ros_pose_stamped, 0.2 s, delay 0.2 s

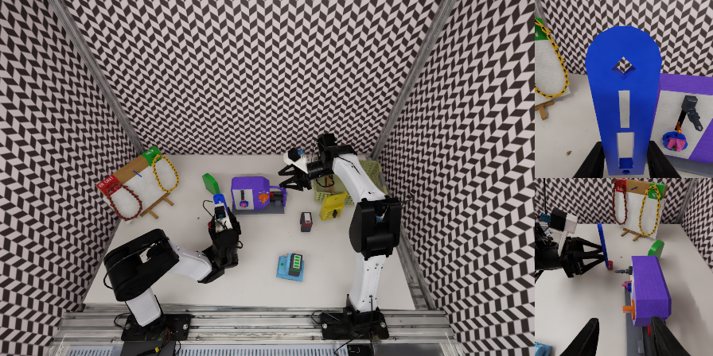R 403 -94 238, 0 92 -40, 100 0 0, 48. L 336 119 138, 97 23 -8, 23 -97 1, 35. Camera -111 -40 878, 63 0 -78, -1 -100 0
right_pose: {position: {x: 0.4034, y: -0.0936, z: 0.2383}, orientation: {x: -0.591, y: -0.592, z: -0.386, w: 0.388}}
right_gripper: {position: 0.0479}
left_pose: {position: {x: 0.3359, y: 0.1194, z: 0.1380}, orientation: {x: -0.731, y: -0.089, z: -0.673, w: 0.072}}
left_gripper: {position: 0.0354}

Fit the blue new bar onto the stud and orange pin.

right_pose: {position: {x: 0.4035, y: -0.0935, z: 0.2383}, orientation: {x: -0.591, y: -0.593, z: -0.386, w: 0.388}}
right_gripper: {position: 0.0480}
left_pose: {position: {x: 0.3622, y: 0.0526, z: 0.1325}, orientation: {x: -0.735, y: -0.012, z: -0.678, w: 0.009}}
left_gripper: {position: 0.0244}
